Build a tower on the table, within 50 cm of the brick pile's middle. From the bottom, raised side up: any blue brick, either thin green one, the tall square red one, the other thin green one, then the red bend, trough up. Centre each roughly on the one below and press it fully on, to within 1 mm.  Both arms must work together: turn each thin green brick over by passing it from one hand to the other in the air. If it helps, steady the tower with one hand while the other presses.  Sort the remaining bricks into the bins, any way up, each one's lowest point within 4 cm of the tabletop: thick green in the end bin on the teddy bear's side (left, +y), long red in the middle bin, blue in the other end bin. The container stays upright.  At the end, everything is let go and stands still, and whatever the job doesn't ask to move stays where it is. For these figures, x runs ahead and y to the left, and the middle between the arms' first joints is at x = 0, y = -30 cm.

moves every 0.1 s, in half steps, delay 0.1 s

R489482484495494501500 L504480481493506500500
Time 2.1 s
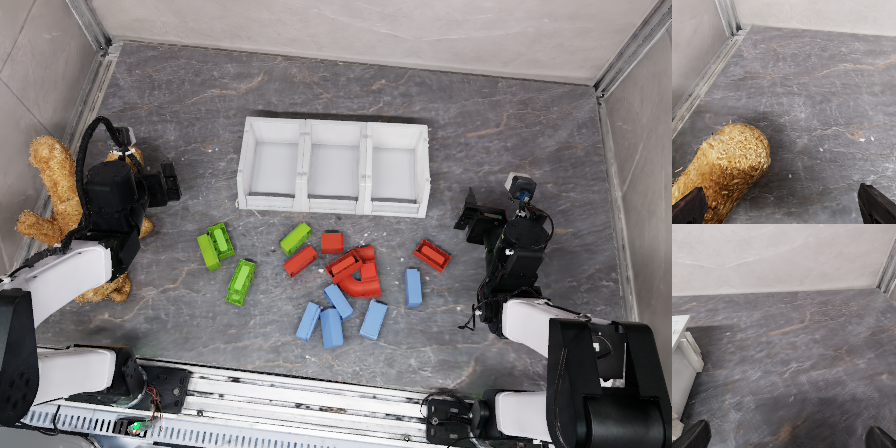C567 R574695345518533593598503480094 L414693362482551584598504518094

R480462467487488502500 L506462462487514502500
R444444437472476504500 L531438423472532504500
R414442414456464507500 L555424395459548506500
R382470398433454502500 L581446367438564510500
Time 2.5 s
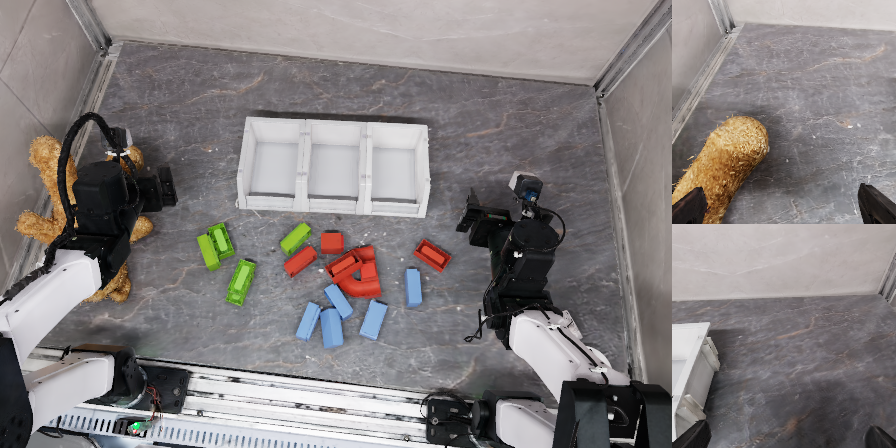C567 R571685340512534593599505486094 L416685356488555583599505511094

R368510382412448499500 L598484342418574517500
R363548370395446489500 L613526325403580522500
R369562360389446479500 L613542313399580526500
R371556356396450471500 L607542315408572527500
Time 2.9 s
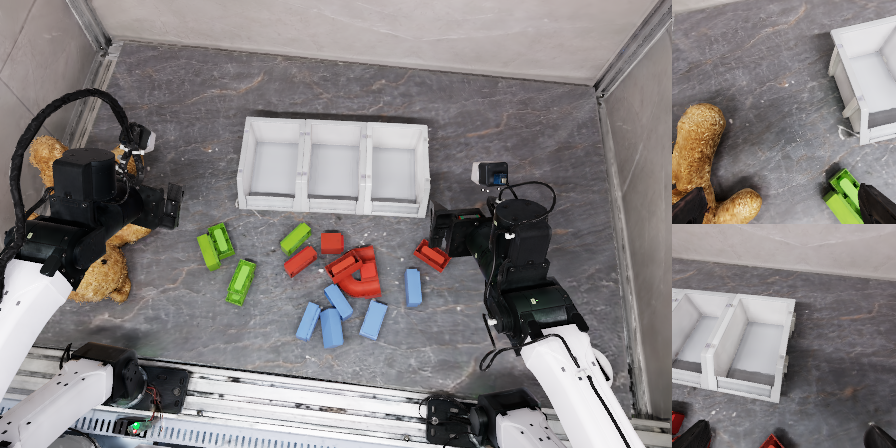C567 R549674328487558580599505513094 L432674340510575566596509475094

R378548356403454464500 L600538322415562529500
R387542366417462460500 L575536358435544524500
R398536377430472457500 L552532396454526519500
R432534406451484462500 L515520439472506512500
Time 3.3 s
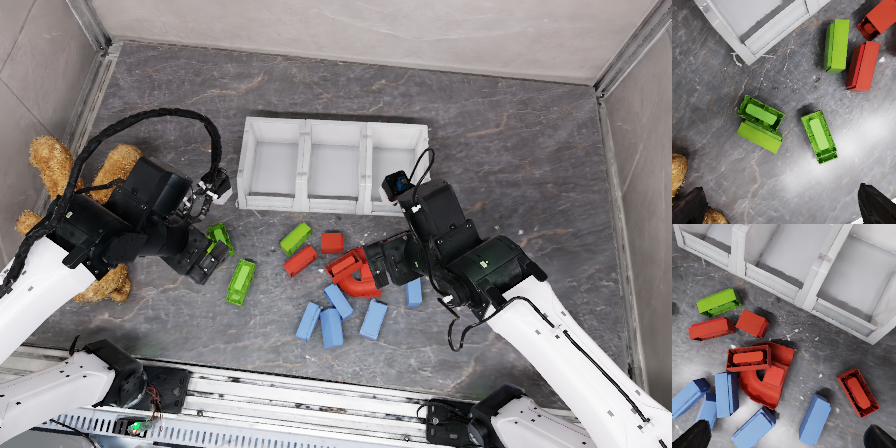C567 R523676311478588543591502542094 L452680318517594529579505438094

R457530435465494468500 L500506468484498507500
R495520462481504477500 L493496484491496504500
R513508482489508484500 L493494489494496503500
R521500489494506490500 L494494490
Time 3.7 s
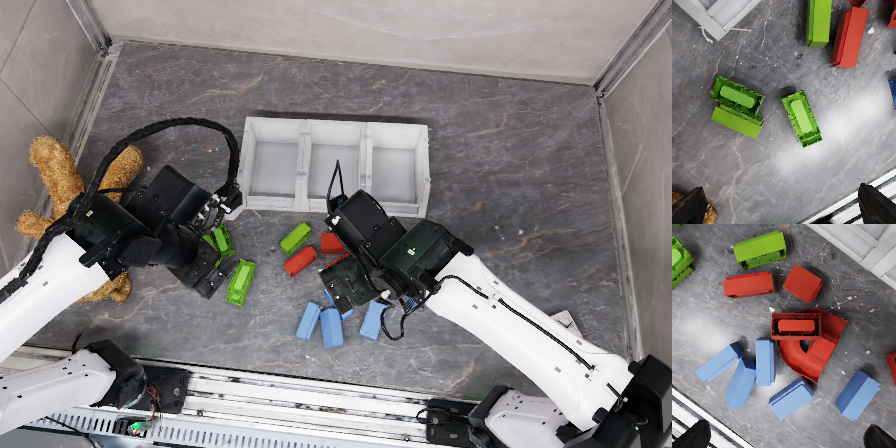C567 R512681303486596525587499549094 L453682314514597521578503437094

R517496491496504491500 L495494492
R513496494498504492500 L497494494
R513496494498502492500 L499496495
R510498494499502495500 L498500496
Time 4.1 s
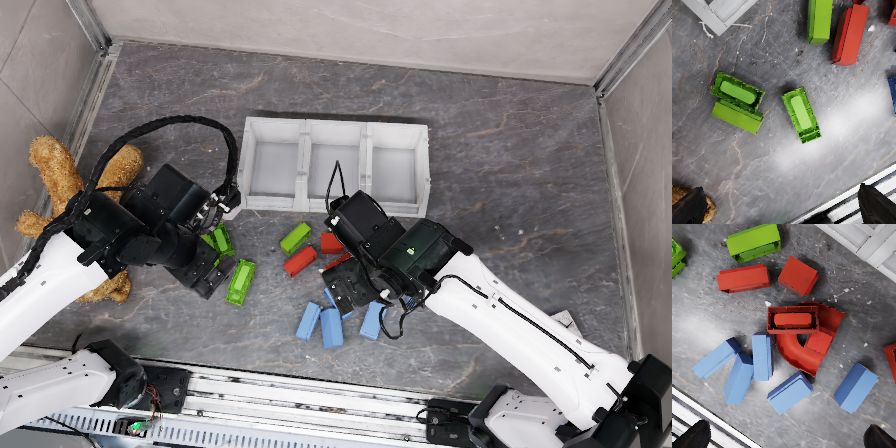C567 R513680302488596525588498548094 L453681313513597520579502438094

R508502495
R505502496
hold
hold
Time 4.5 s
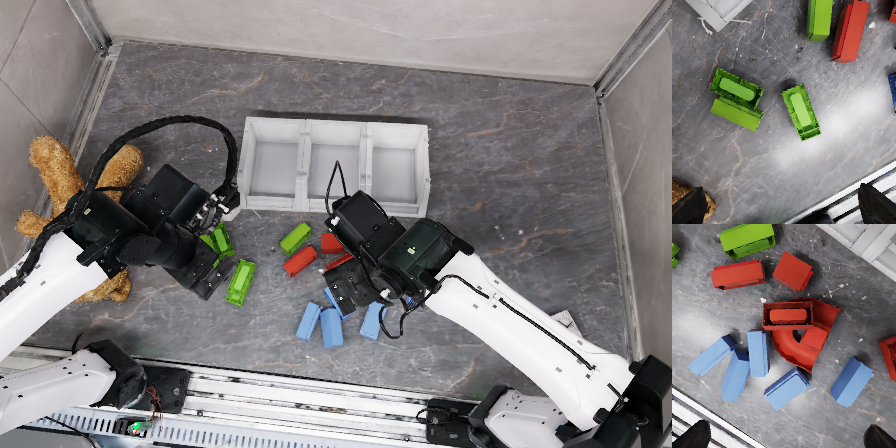C567 R515680302490597524588497547094 L452681313513597519579502438094

hold
hold
R518514506499486495500 L487524518499512506500
R536530510498472487500 L474546536496522514500
R562550513494442478500 L453586563486550527491
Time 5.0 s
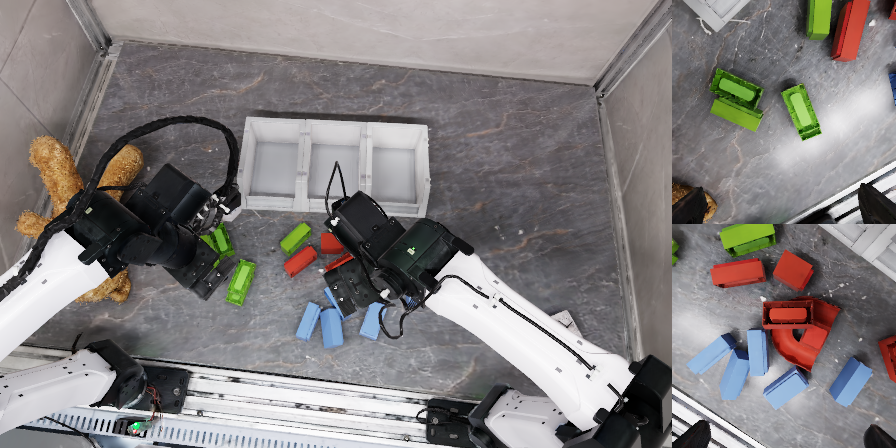C567 R515680302491597524587496549094 L452682314512598519577503437094

R579564512490418471500 L439618580476574537491
R580566510485396470493 L449620563474576531494
R574566509481382473493 L466602542482570519500
R565576504476378479500 L486550524496550507500
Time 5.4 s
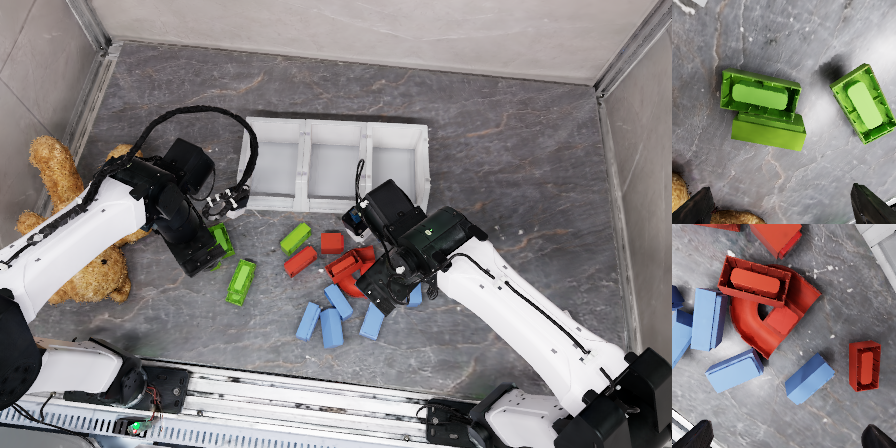C567 R529688305500598518566487574089 L445700324499600502559502419086

R562582502474376485500 L488522512503530502500
R543580498476394493500 L490512501501516503500
R527574493481414500500 L487512495498508503500
R507548492488442505500 L486510492498504503500
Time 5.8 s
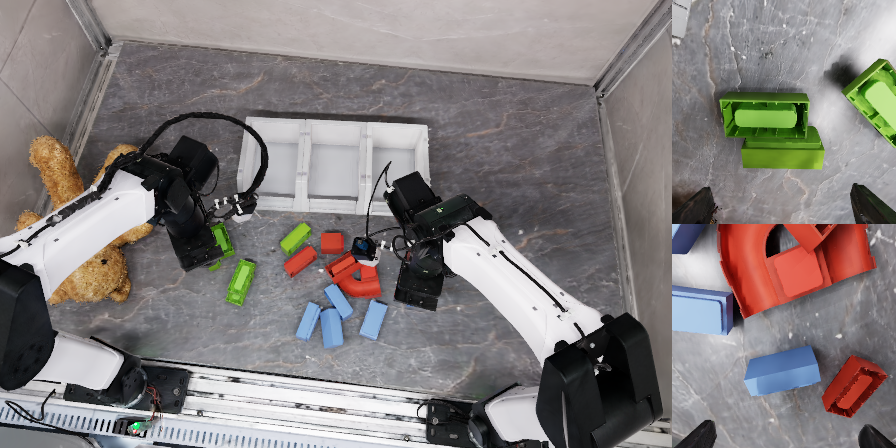C567 R540699307504600507521492597088 L445703327499600503545503411085

R497528494493464508500 L486510492
R492512493495480509500 L488510493
R494510490493488508500 L493504496
R496510486492492505500 L497502498
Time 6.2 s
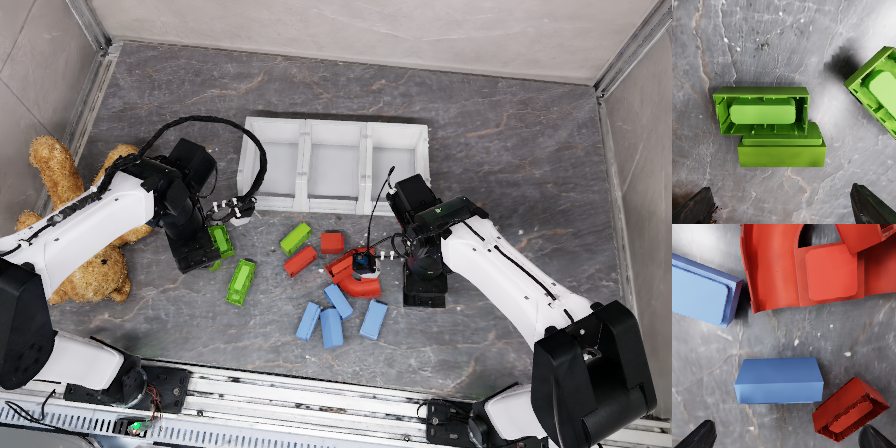C567 R541703308503600506503494600087 L444704326498600502544503410085

R499510486492494505500
R499510486492498505500
R500508488494500503500
R499504495
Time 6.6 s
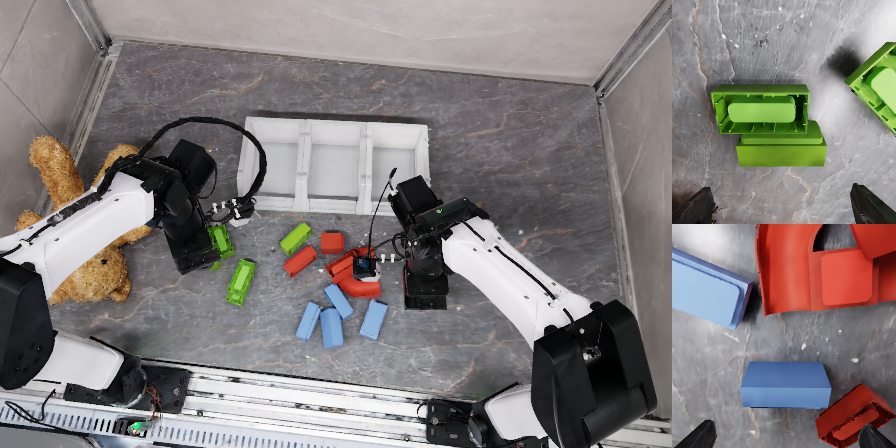C567 R541704307501600504500496600087 L443705326497600502544503410085

hold
hold
hold
hold
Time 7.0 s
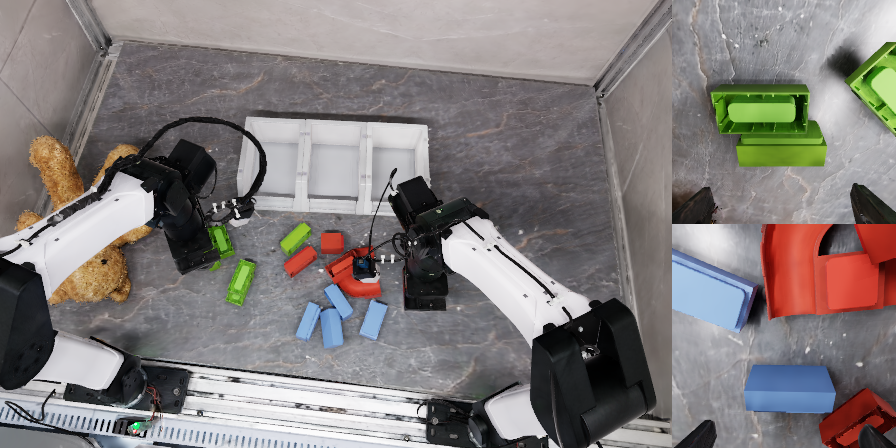C567 R541704307500600503500497600087 L443705326497600502544503410085

L500516500
L502534501
L502548501
L504556505
L505552508
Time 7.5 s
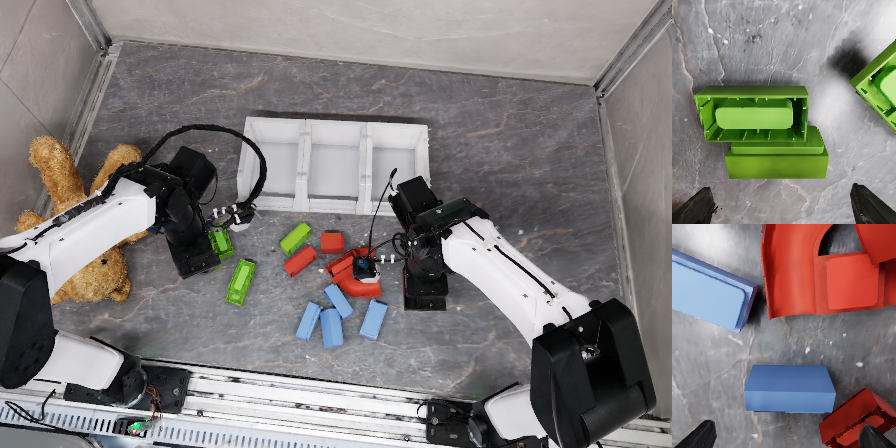C567 R541704307500600503500497600087 L443709325497600501544502410085

L506546510
L506532510
L506526510
L503518506
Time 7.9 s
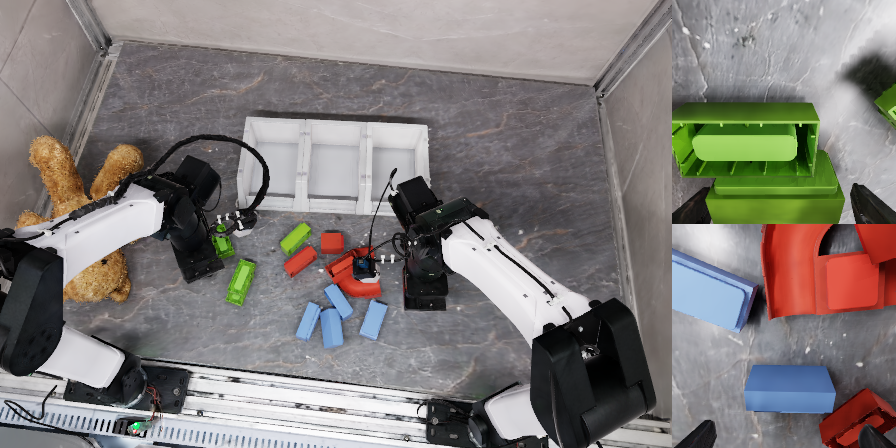C567 R541704307500600503500497600087 L443715325498600502544503410085

L502514504
L502510501499500502465
L500506500497500501465
L501506498497502501482
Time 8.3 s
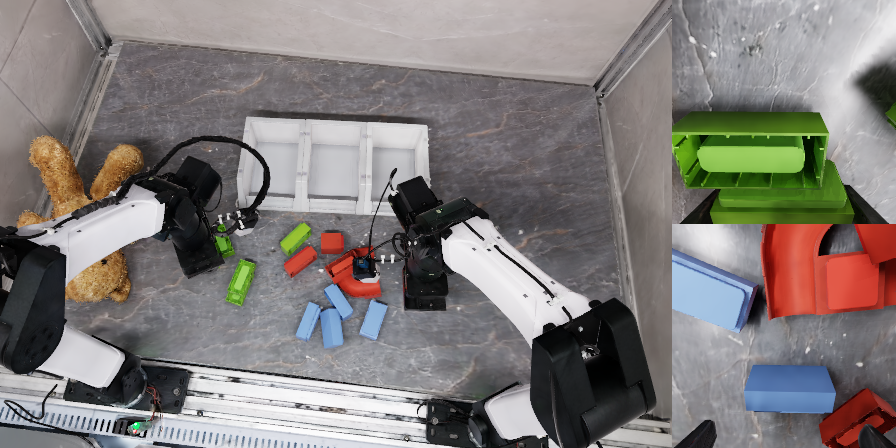C567 R541704307500600503500497600087 L444716326498600503544504410066

L501504498497500501488
L499482497497500501488
L499460497497500501488
L512418512499506502490
L526380531504510500490
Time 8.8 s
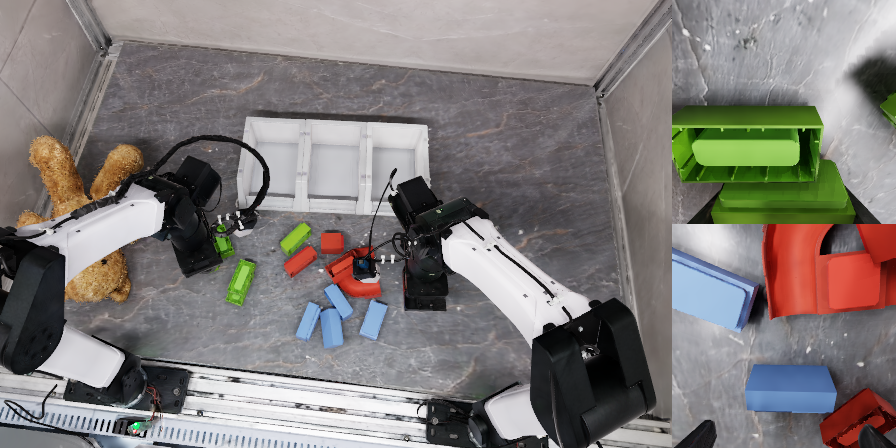C567 R541704307500600503500497600087 L443714325497600502544503410063

L551368567509520501490
L564376580508530502490
L579404591505538508490
L582434597501542510490
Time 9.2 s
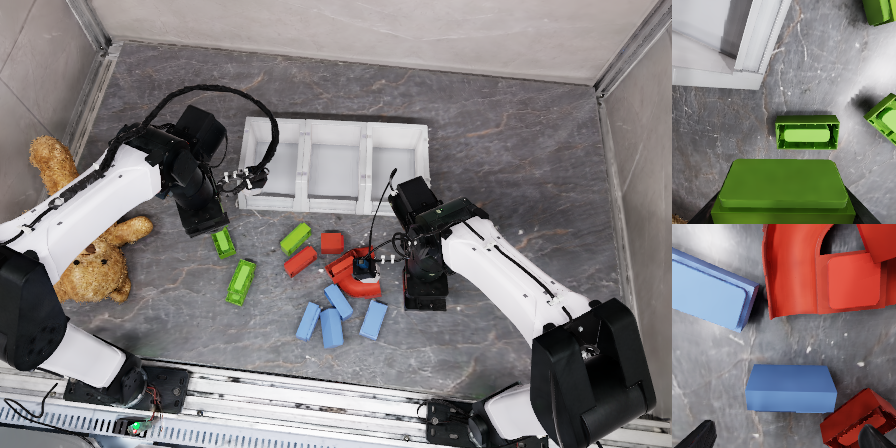C567 R541704307500600503500497600087 L452693340501599512537511408063

L583458603502544513490
L588466610505544512490
L590488611507542511490
L591508610506540510490
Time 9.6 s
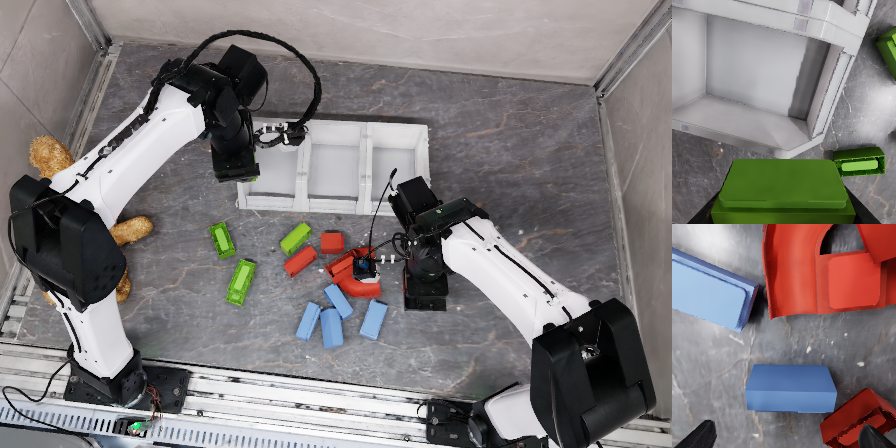C567 R541704307500600503500497600087 L466684361501598519518518403063

L568536577501532510490
L549554550498524511490
L523544512494516510490
L516524500496512507490
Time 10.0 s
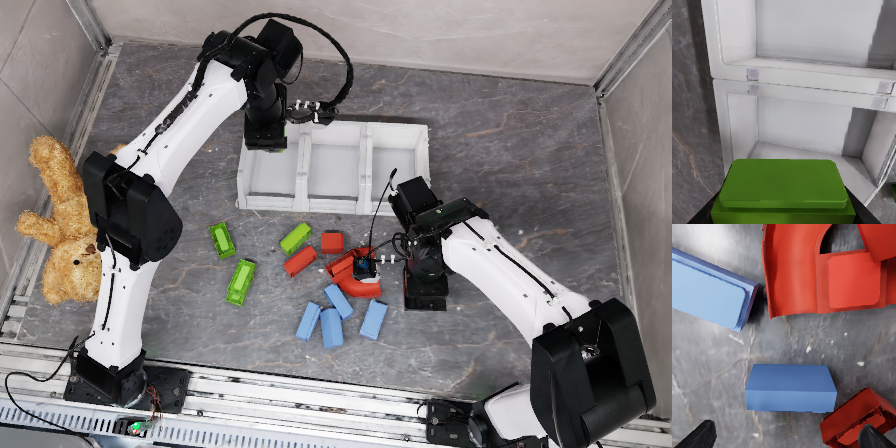C567 R541704307500600503500497600087 L476688375501598522505522402063

L514506499499508502490
L514502496499506502490
L514502496
L514502496
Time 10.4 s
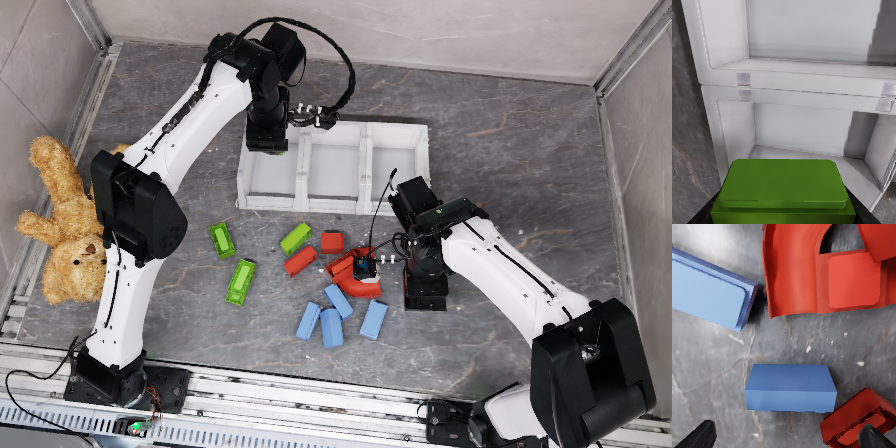C567 R541704307500600503500497600087 L476689375500598521502521402063

L513508498
L508512498
L503512499
L500506500
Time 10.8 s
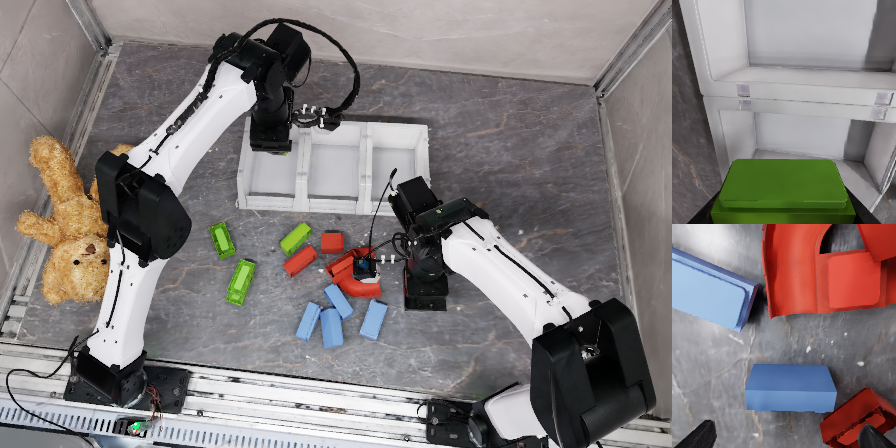C567 R541704307500600503500497600087 L478690375500598520500520402063

hold
L499496502
L499496502
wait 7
R499518502 L500514500502500497490
R498536503502498501500 L499532502503500495490
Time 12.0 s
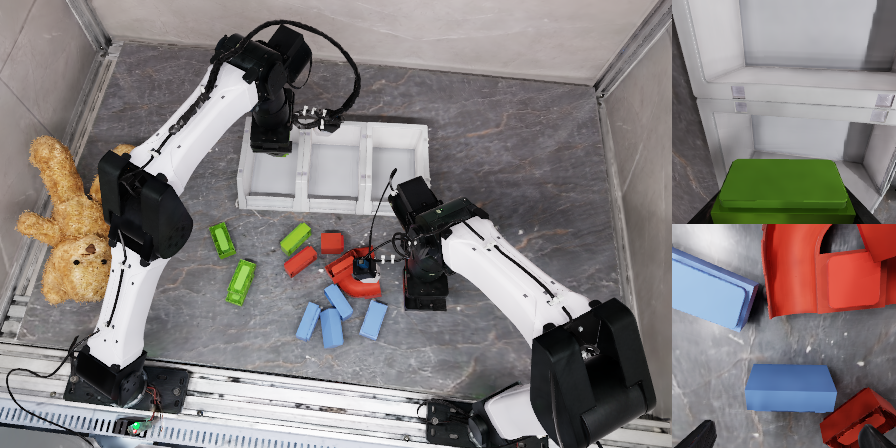C567 R541704307501600503500497600087 L478691375499598520500520402063

R498552503 L500556500501502494490
R498562503 L504558505505502491490
R496554507 L511548513512502488490
R494544510508498502500 L513540517513502487490
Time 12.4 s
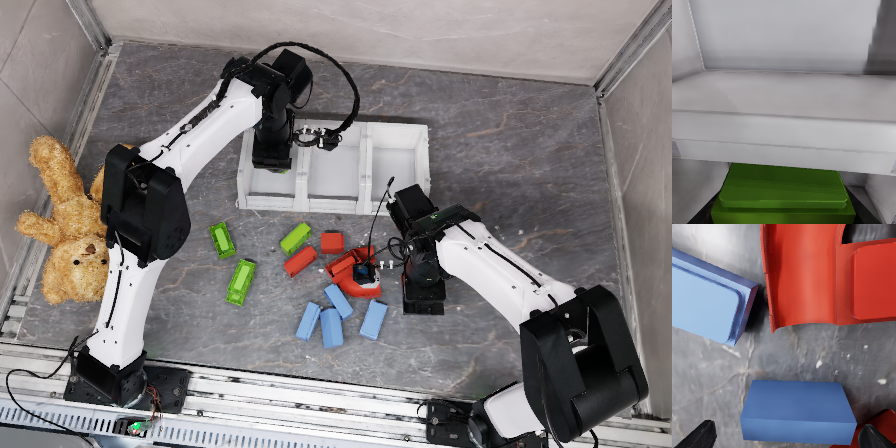C567 R541711306502600501500499600087 L477704372497599515499515401063

R494532510508498502500 L515524518513500487490
R495526509505498503500 L513514517513500487490
R498518508 L511504513511500490490
R498514503 L509502508508500491490
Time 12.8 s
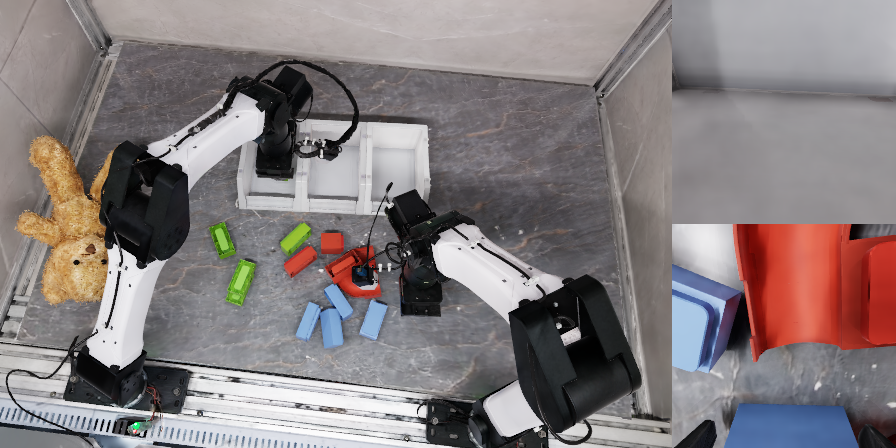C567 R541715307501600502500498600087 L478713373499598518499518402063

R498510499503498502462 L508492507505500491508
R498506499502498501462 L505492503504500493500
R499504497502498501479 L503492499502500492514
R499502497502498501487 L502492497501500494508
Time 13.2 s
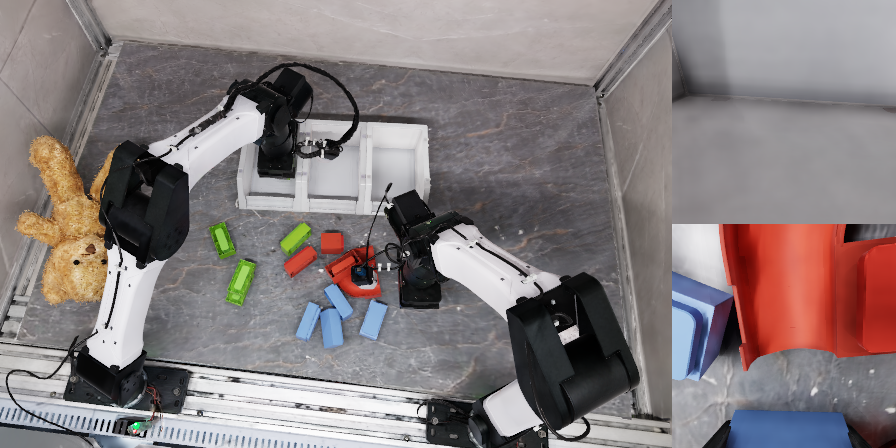C567 R541716307501600503500497600063 L479713375500598521499521402065

R498480499502498501487 L500476496
R501458498502498501487 L502456497
R496422523502500504490 L499428497
R490392548508500507490 L501400498
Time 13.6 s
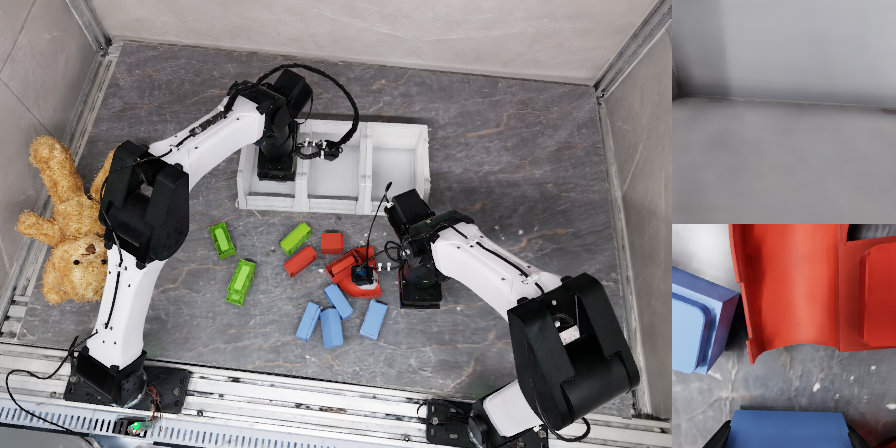C567 R541714307501600502500498600063 L478713374500598520499520402072

R481388591511500513490 L500376500503500495500
R480402612509500517490 L497370494
R477428626505498519490 L471382455495492492500
R471450632502496520490 L444400418489484491500
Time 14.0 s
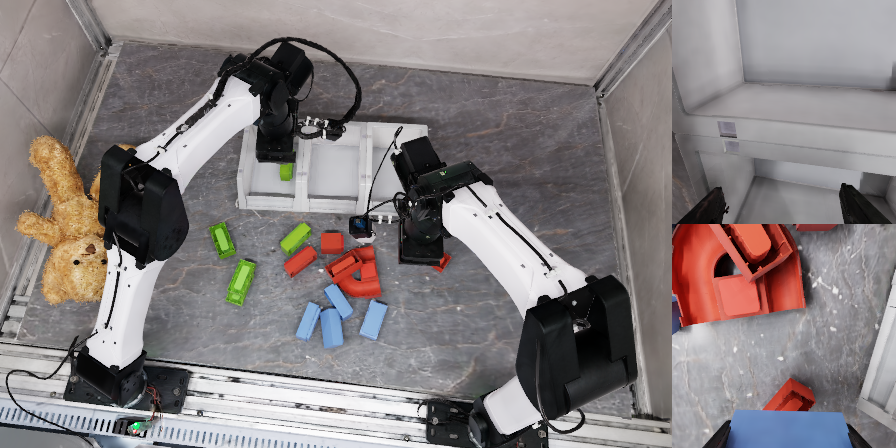C567 R538696326495599512504488599063 L480697377503597524499524403072

R466462633505494524490 L414444375482472487510
R461464637509494524490 L399474361482462480509
R460474639509494524490 L400514359482454475512
R459484641510494522490 L414536375487450471508
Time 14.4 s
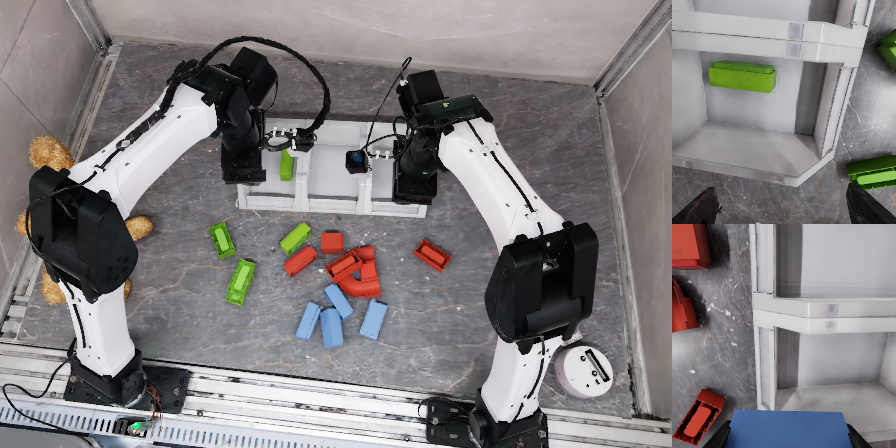C567 R534690351486597518507482598063 L465689357503599515511514402082

R465504610506494517490 L430558391492452470505
R474520575502494513490 L439572399494454471500
R484520528495494509490 L462568431497464473500
R488510509496494507490 L479558460502472478500
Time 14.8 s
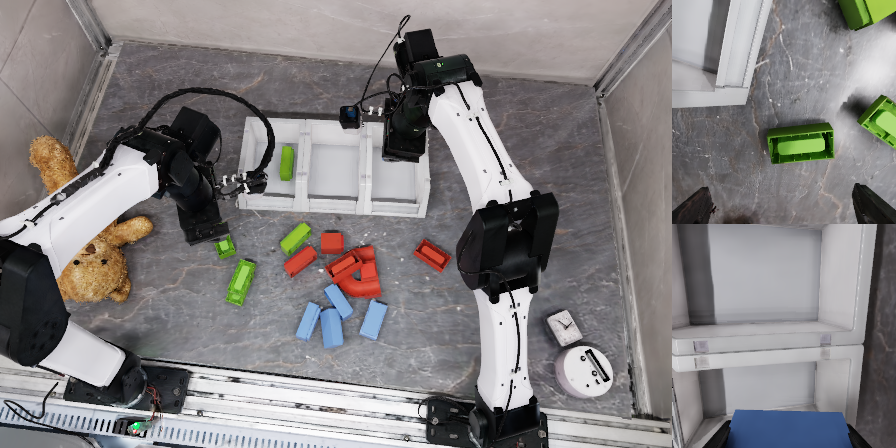C567 R530690370480595523508478597063 L449699335509599507534504406088

R491502499499494506490 L501532494506484482500
R491496499500494507490 L509512508507490488500
R492496502500494507490 L512498512506492490500
R492496502501496505490 L509496505503494490500
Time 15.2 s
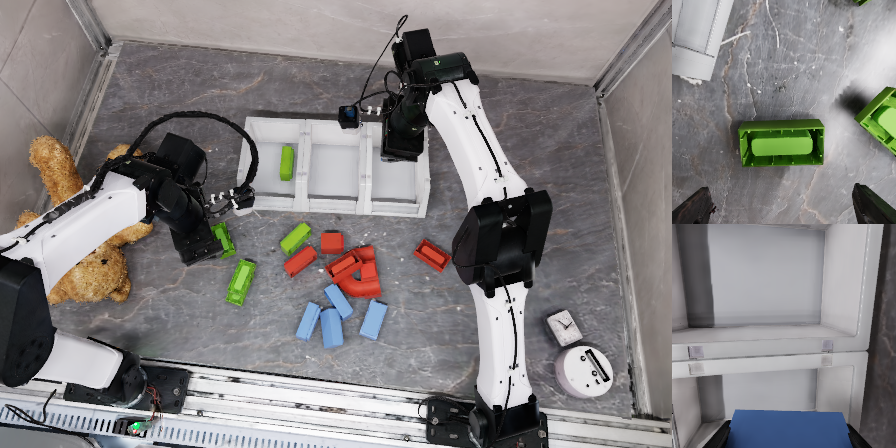C567 R529691370479595521507480598063 L447705332514599509541502409088

R494498503501496505490 L506498501501494494500
R494500503 L504498498501496494500
R495500504 L502498497
R497500505 L500500496
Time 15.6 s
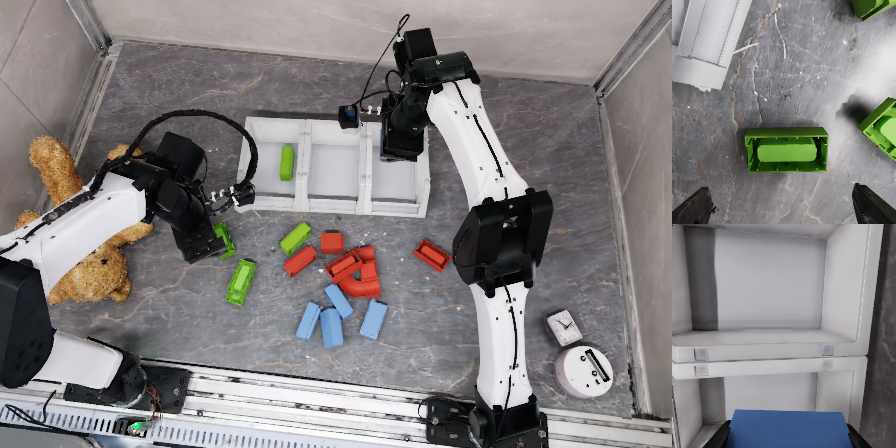C567 R529691370477595521506480598063 L448705333516598511543503410088

R500500504
R500500504
R500502504
R500502504
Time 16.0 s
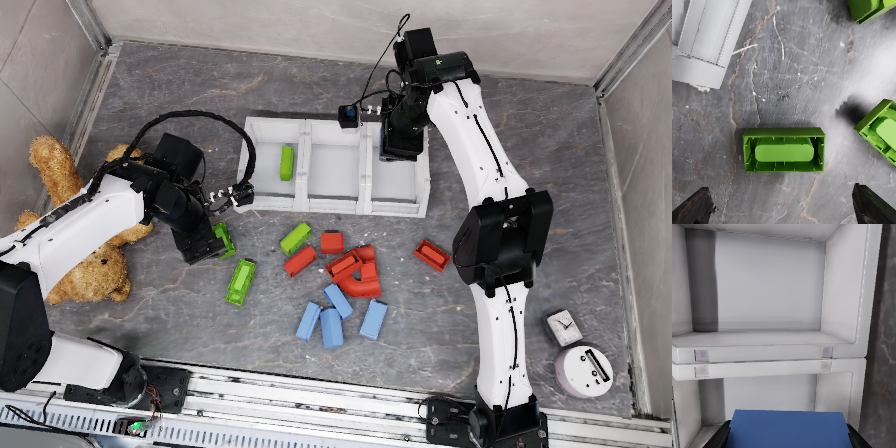C567 R528691370476595521506480598063 L448705332517598511543502410088

hold
hold
hold
hold
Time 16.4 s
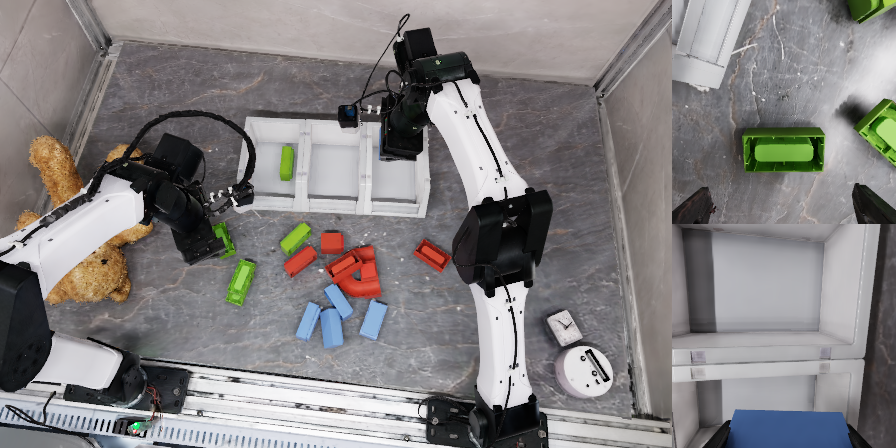C567 R528691370476595521506480598063 L448705332517598511543502410088

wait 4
R498518499
R495536497499500497490
R494564494496500495490
R495576492
R498574499
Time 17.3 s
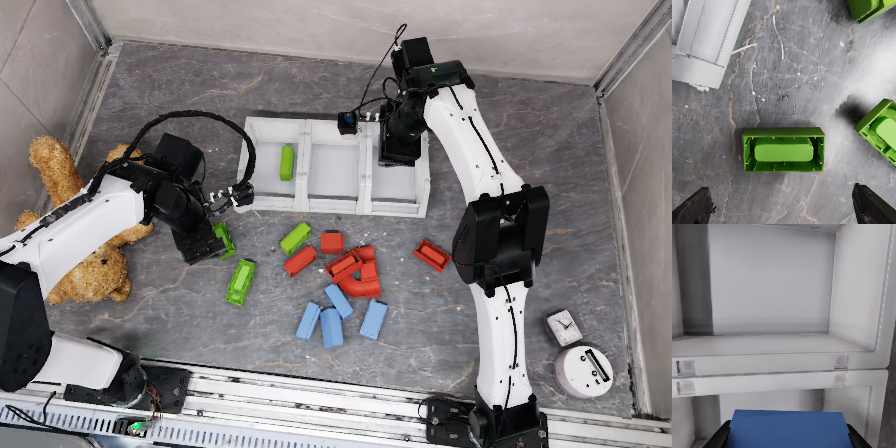C567 R528698370477595519506482598063 L448705332517598511543502410088

R497572501
R496552507508500498490 L504520500
R496538511508500498490 L508540502
R495526509508500498490 L511554504
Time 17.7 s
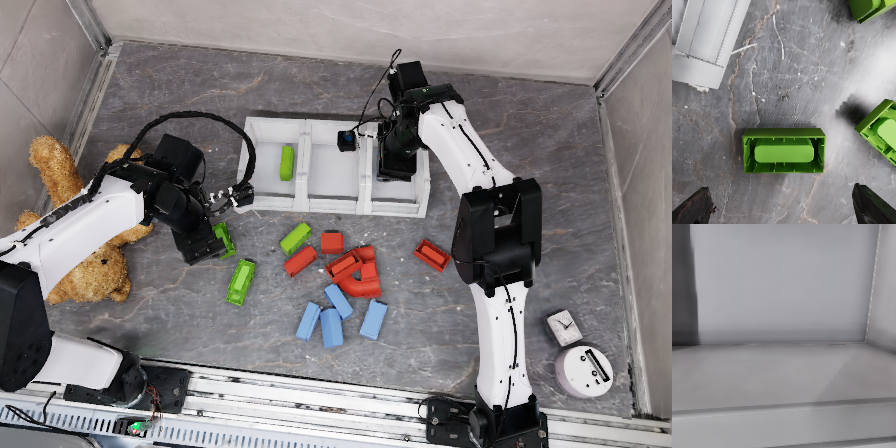C567 R529710369477596518506483598063 L448706332517598511543502410088

R497520505 L517562507
R498518496502500497507 L516554512
R499512495 L514546511
R499506495499500497514 L514532511
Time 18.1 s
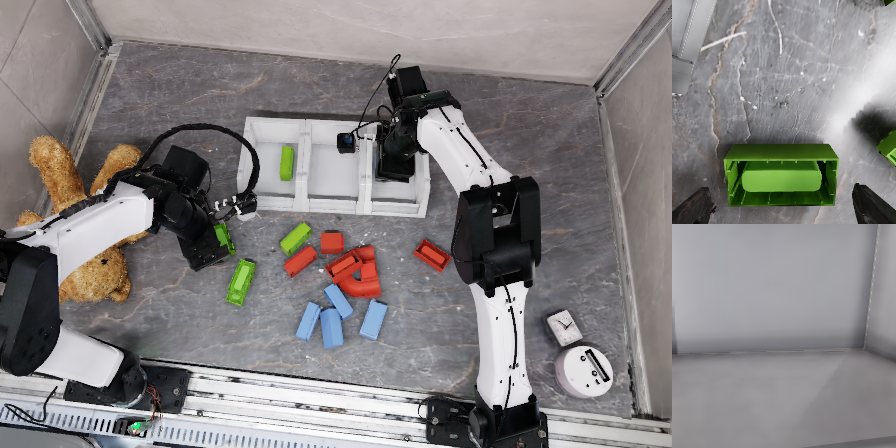C567 R528712371477595521506480598063 L449713332517598510544501410088

R498506492498500496507 L514528508
R499492490 L511520504
R499476490 L509518501
R499448490 L505512499496500502463
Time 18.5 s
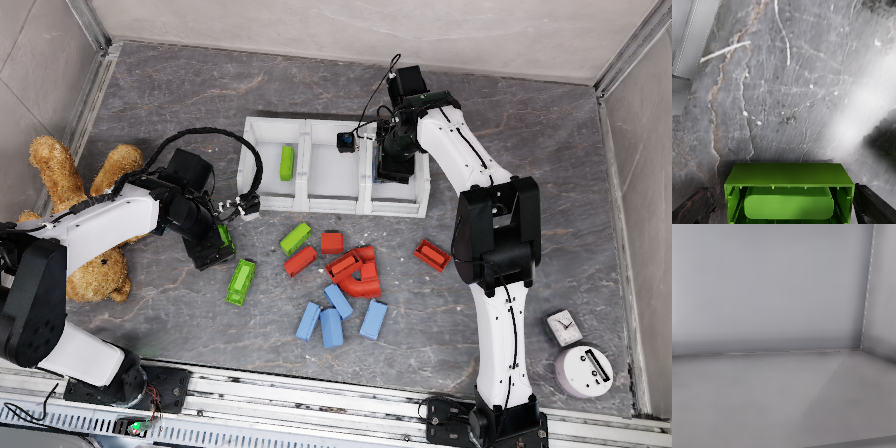C567 R528712371477595521506480598071 L450716334518598512544503410088

R501422491 L504510498496500502463
R500404488 L505510496496500502480
R502400480496500495500 L502506497496500502488
R488414435484516495500 L502484497496500502488
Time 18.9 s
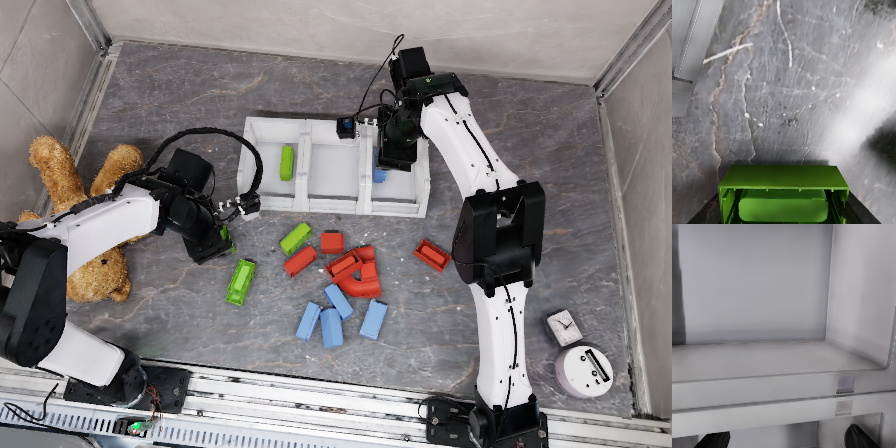C567 R528700373476594524506477597071 L450716334518598512545503411063

R476436388472534493500 L502460497496500502488
R458464336459560490505 L510414506499504506490
R447458315461582487505 L517370522504506509490
R448464313471600483507 L533348554511510516490
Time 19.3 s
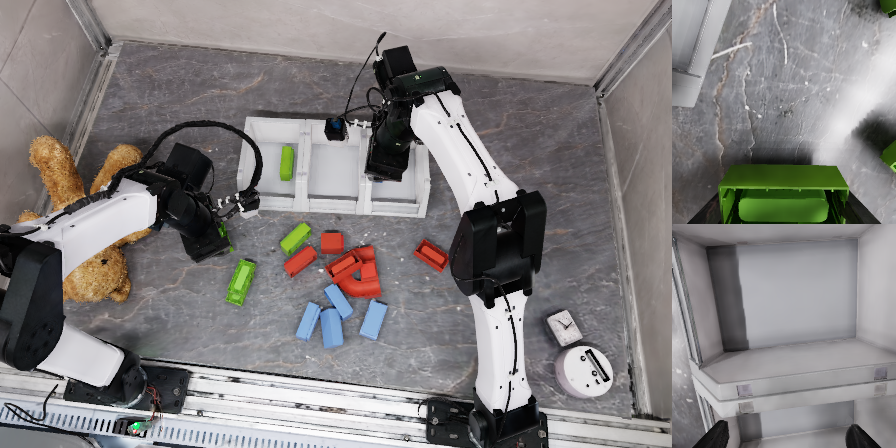C567 R522694359482598514520490597073 L450710334517598511544502410063

R451476323478614478500 L539354572510514522490
R462504333486616476500 L548392591508514530490
R466524345495614474500 L551436607504516537490
R480534384502594478500 L553492615502516540490
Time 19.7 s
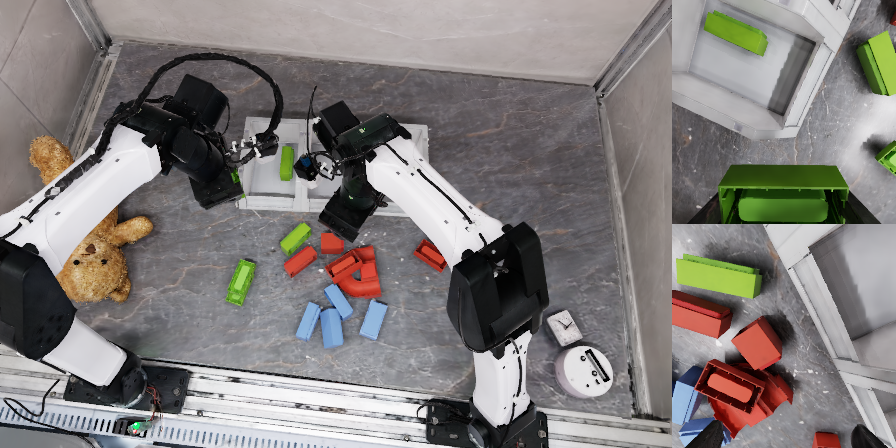C567 R509694328498600503560499580078 L460684351514596523538516409063

R486530425509574485500 L553520619504516540490
R497510473515550495500 L538544592504512533490
R506492501515534497500 L525554564503510527490
R507476511515520502500 L507542527500508519490
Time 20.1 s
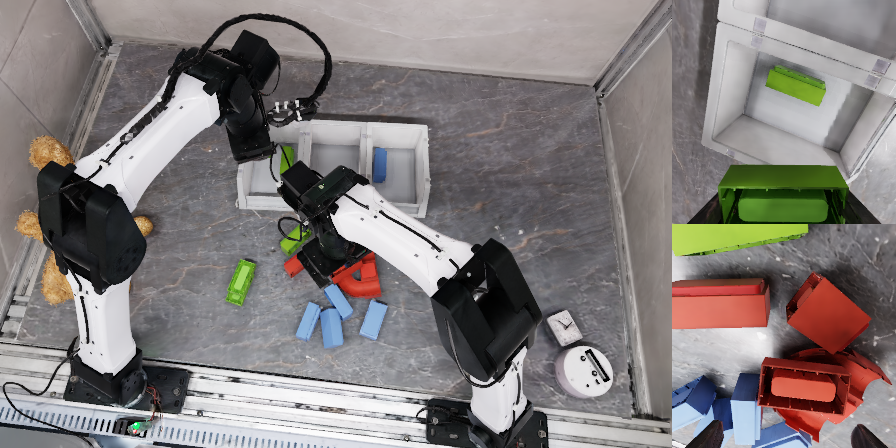C567 R505702314509600498581493558078 L470687370502597525530524407063

R506472510513510501500 L504520514499506513490
R508472507511506502500 L505506508502504508490
R509472505511504502500 L508502507503504506490
R508476502509502501500 L507508504500504507490
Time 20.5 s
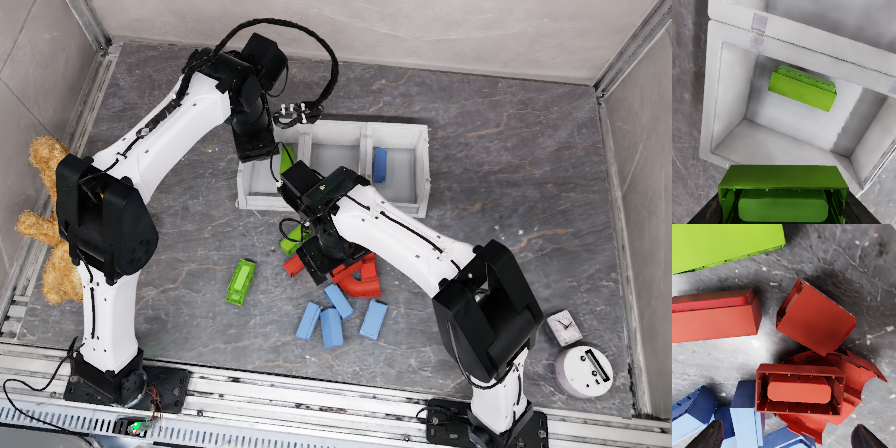C567 R504701315509600501584492553078 L470690372498597525527524407063

R507488500 L507510504501504505490
R505500499 L507508504
R504508498 L503508502
R501508498 L502506504
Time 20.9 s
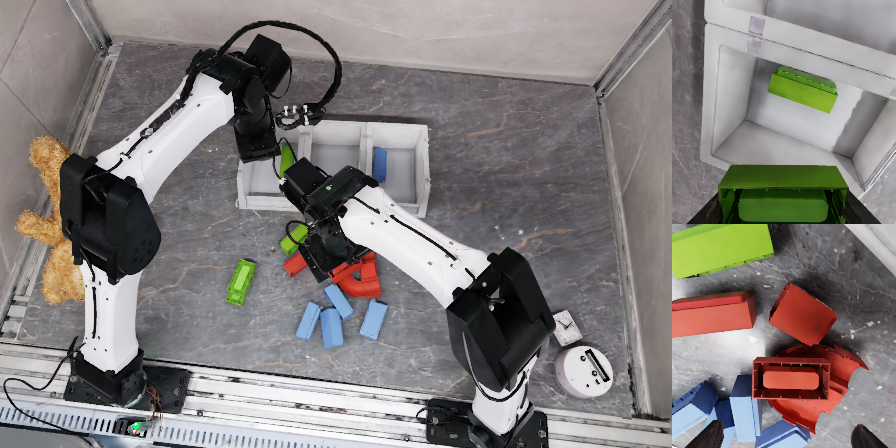C567 R505698315508600505585490552078 L470690372496597525525525407063

R501506498 L502502504
R501506498 L502498504
R501506498 L503498502
R501506498
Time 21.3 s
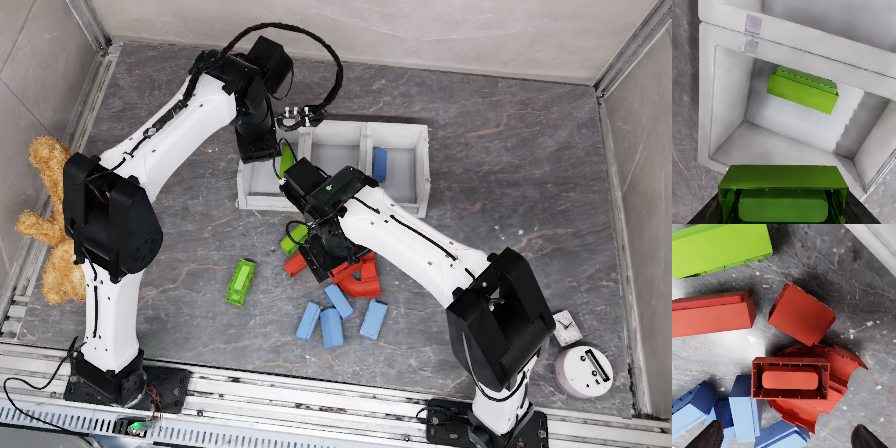C567 R505698315508600505585490552078 L470691372496597525525525407063

R501506498
R501506498
R501506498
R504526500 L502526501
R509546505 L502552504
R508558507 L502576501501500498490
R502560513 L502584501
